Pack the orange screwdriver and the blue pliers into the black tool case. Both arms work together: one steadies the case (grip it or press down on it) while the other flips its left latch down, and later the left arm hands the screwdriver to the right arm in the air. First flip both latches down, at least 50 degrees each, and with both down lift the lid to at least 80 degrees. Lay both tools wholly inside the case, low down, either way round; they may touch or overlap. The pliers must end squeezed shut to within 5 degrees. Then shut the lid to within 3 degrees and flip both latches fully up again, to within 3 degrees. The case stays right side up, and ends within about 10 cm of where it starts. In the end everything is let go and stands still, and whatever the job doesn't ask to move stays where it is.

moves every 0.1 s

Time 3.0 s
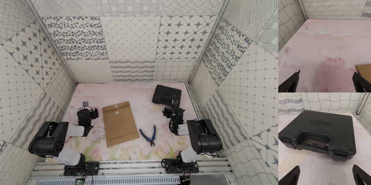C550 R566703378508542590600498492094 L404704375473542586596511525093

R499501498496499499500
R499501495492498498500
R498493497491495495500
R498481503492492492500
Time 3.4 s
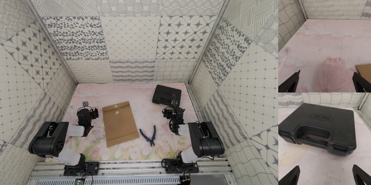C550 R566703376507548587600496494094 L404704375473542586596511525093

R496488510487488489493
R496502513480485486493
R494512513476482484490
R492516510473480484493
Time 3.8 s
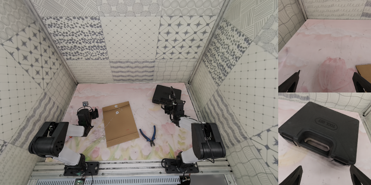C550 R565699382503559581598483508083 L404704375473542586596511525093

R491515506473478484490
R491512504474476485493
R492509501474475487490
R492509498474474489493
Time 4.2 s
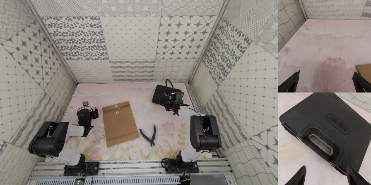C550 R563700387498573568592474530072 L404704375473542586596511525093

R493507495474473491490
R493505492474472493493
R493505489474472494490
R492504488474472495494
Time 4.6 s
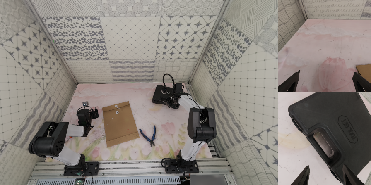C550 R562699390491587548577476559058 L404704375473542586596511525093

R488504486474471495491
R485504485474470495494
R489503485475472494490
R494503484475474493493
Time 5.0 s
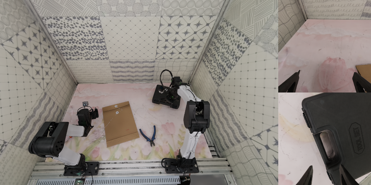C550 R561698393488595528559484579046 L404704375473542586596511525093

R494502486476476494492
R494501487477477494495
R495500490481481496493
R495499492484484497500
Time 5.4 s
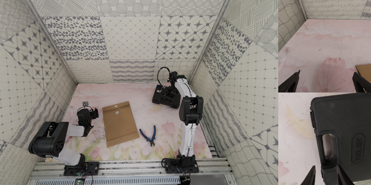C550 R560697396490599513542493591037 L404704375473542586596511525093

R496500491488488498500
R496501492490491498500
R496503488491493499500
R496503489493495499500
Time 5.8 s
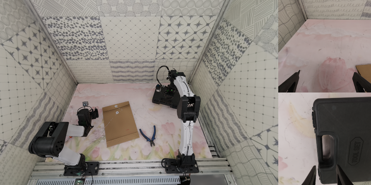C550 R560696397490599508535496594036 L404704375473542586596511525093

R496504489493497500500
R496504490494497500500
R496504491495498500500
R496504492495498500500
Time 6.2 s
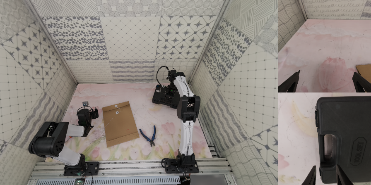C550 R560696397490599506534498594036 L404704375473542586596511525093

R497503493496498500500
R498503495497499500500
R500501497
hold
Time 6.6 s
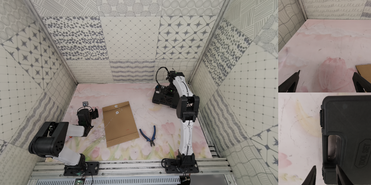C550 R559697395490600502533501594036 L404704375473542586596511525093

hold
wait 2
R500501507505500500500
R499503514509500500500
R499515511508499500500
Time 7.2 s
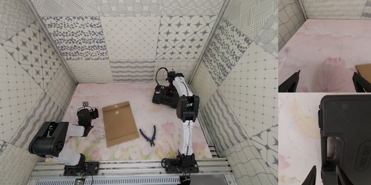C550 R559700396490599503533500595036 L404704375473542586596511525093

R499521506506499500500
R499527503504499500500
R499528503503500500500
R499522505504500500500
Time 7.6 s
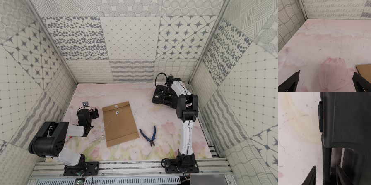C550 R559710394491600501532502595036 L404704375473542586596511525093

R499520504504500500500
R499517502503500500500
R499515501501500500500
R499509502501500500492
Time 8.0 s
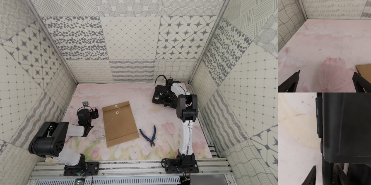C550 R559716394491600502532501595034 L404704375473542586596511525093

R499506502501500500492
R499502500500500500484
R499499500500500500484
R495496500502502500486
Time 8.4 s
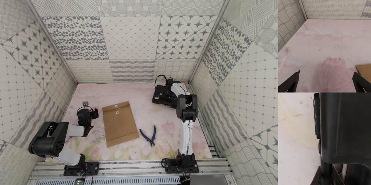C550 R559716394490600502532501595017 L404704375473542586596511525093

R491494500505504500491
R481494492505504500493
R471495482504504501493
R463495477503503501490
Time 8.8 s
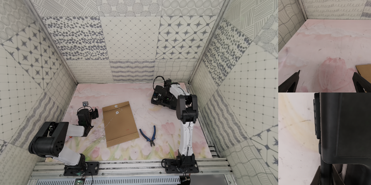C550 R554716391491600504534499594017 L404704375473542586596511525093

R461494475502502502490
R463494476502503502490
R465494477503503502490
R465495476503504502490
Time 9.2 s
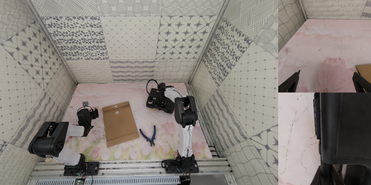C550 R543716382492600504533499595017 L404704375473542586596511525093

R464494475503504502490
R463494475502503503490 L505505496495500499500
R463494474502503503490 L511509492491500498500
R468495477502502503490 L525508489488502497494
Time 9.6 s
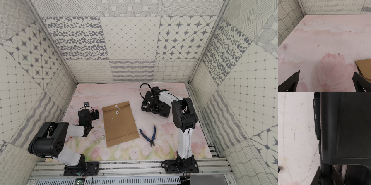C550 R534716374492600504532499595017 L405706373474546585596512523093

R473494479502501503490 L537502489488504495494
R483496487500501502490 L546498489487506494491
R491497493499501501490 L550500486485506494494
R496492495499501501518 L556507482480508494491
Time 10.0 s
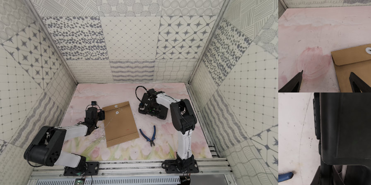C550 R528716369492600503531500595018 L423705371488558580599508509081

R498487495500501502518 L561514477476510494494
R500478492498502501514 L563512475475510496489
R501470491498502501500 L565510474475510497492
R496449506505511504500 L568509473475509500489
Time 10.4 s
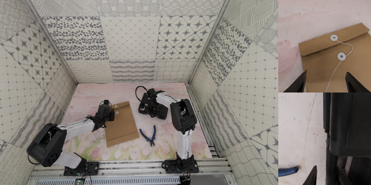C550 R529713367494600499531503595034 L447705367503573568600503493067

R492433519511519507500 L568507473475509501493
R499442512515535509508 L566504474476508503490
R509458498515548510508 L562503475477507505493
R518477481512557512512 L557502475478506506491
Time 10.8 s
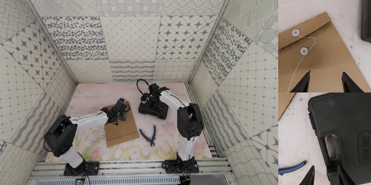C550 R529699367489599512558496582043 L473704363511584553598500479055

R521484481512562513508 L552502475479506507494
R520484489514564516512 L547502477481506507492
R520482493516565518508 L545501479482506507495
R521483494518564521511 L541501490487505506494
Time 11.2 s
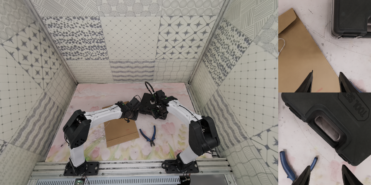C550 R535697357490596526593500537058 L493702361513591539595499470045

R522484493518563522508 L538502500492504504500
R519488494516554520511 L521509506494501504500
R516490496515545517507 L508516508495499504500
R513500503511532511500 L499515503495499505500
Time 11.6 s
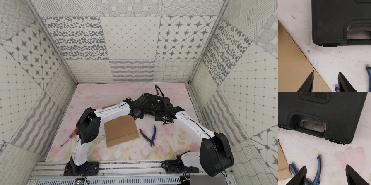C550 R541696352491592539599511495070 L502703363514592536594498467042

R512509507507522507500 L496510500496499504500
R508506511506513504500 L496504499498499503500
R505501511506509502500 L496501499
R504497511506506502500 L496501500
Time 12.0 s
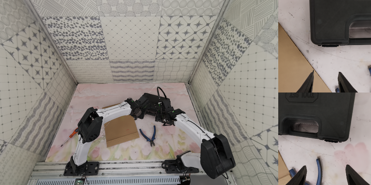C550 R542699351493591541597516481070 L502705363513593534594499467042

R504497510506505501500 L497501500
R504497509505505501500 L497501500
R503497508505504501500 L498502500
R503498506504504501500 L497503500
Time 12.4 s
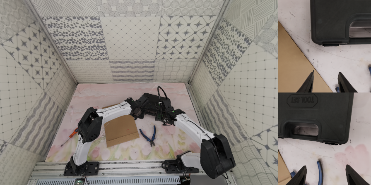C550 R543698353494590543596517479070 L502705363512594533594500467042

R503498504503502500500 L498503500
R502498502 L499501501
R501497501
R500498500
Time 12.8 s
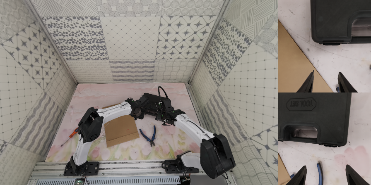C550 R543698354495589545596517478070 L502705363511594532595500468042

hold
hold
hold
hold
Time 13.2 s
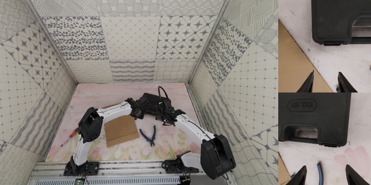C550 R543698354494589546596518478070 L501705363511594533595501468042

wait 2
R497494511502497502492 L502500507501499498500
R494487523505494503492 L503500514503498496500
R497487535506494503484 L507505517502499496500
R499488544506494503484 L511510516502499497500
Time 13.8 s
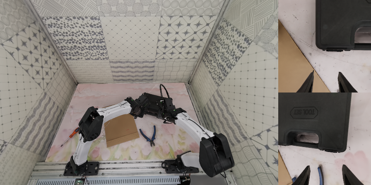C550 R544696359493588548596519479053 L501706367511593535595499470042

R502491547506496502484 L515516515
R504492546506496502484 L517520513500501499500
R504502533504498501484 L515517507499502501500
R505512520501499499484 L512514502498503502500
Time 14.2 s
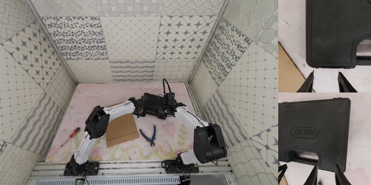C550 R548697370493586550595520478029 L506712371511593534596500470042

R502518508499499499484 L507508500498503502500
R500519503498498499484 L504504499498503501500
R499515501498498499487 L502502498
R499510502499498500491 L501502496
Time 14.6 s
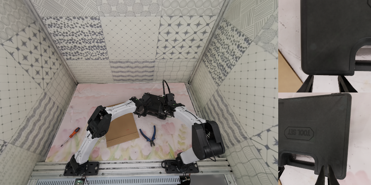C550 R548701370494587549595519478004 L507713372511593534596500470042

R499506503500498500494 L502503496499503501500
R499505502 L502503496498503501500
R499505502 L502503496499503501500
R498505502 L501502497
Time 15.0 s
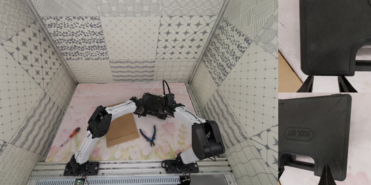C550 R548701371494586550596519478000 L507713372510594534595500470042

R498505502 L501502497
R498503501 L500502497
L500502497
L499502498
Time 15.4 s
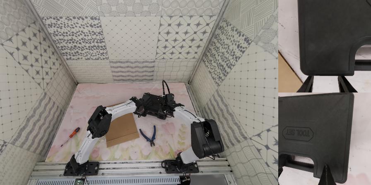C550 R548702371493587549596519479000 L507713372511594534595501468042

L499501499
L499501499
hold
hold
hold
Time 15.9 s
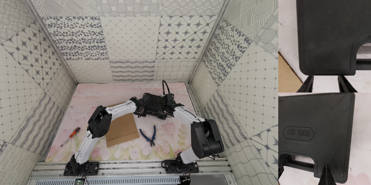C550 R548702371493587549596519479000 L507714371510594533595501468042

hold
R500502501500500500504
R500504503501500500500 L501499501
R500507503 L501499502
R500509502 L502499502
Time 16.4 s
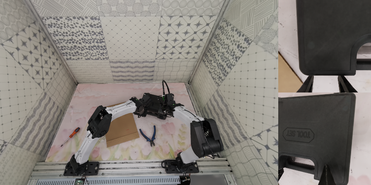C550 R548703372493586550596520479000 L507714371510594533595501468042

R500511499 L503499503
R500513498 L504499504
R500514497 L503499504
R500514496499500500500 L503499503
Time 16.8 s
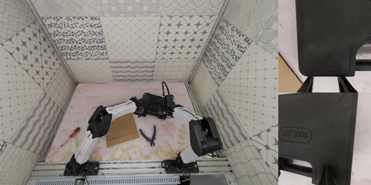C550 R548705372493586551596520480000 L507714372510594533595501468042

R500511496 L503499502
R501511494497500499500 L503499502
R501511493496500499500 L502499503
R501511492496500499500 L502499502
